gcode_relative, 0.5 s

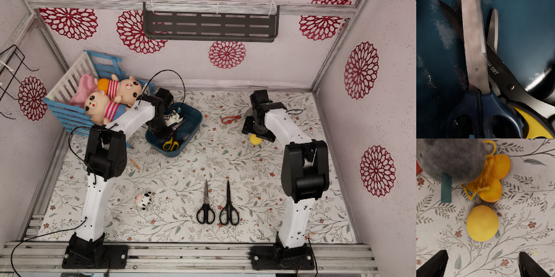R 444 -259 87, 30 -11 -95, -34 -94 0, 79. L 466 133 22, 10 -2 -99, -74 -66 -6, 29. Camera -107 -39 918, 53 -2 -85, 0 -100 2

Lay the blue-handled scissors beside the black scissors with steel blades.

T2 G91 G1 X0.0 Y0.6 Z0.2 A-0.3 B0.0 C0.3 S0.0
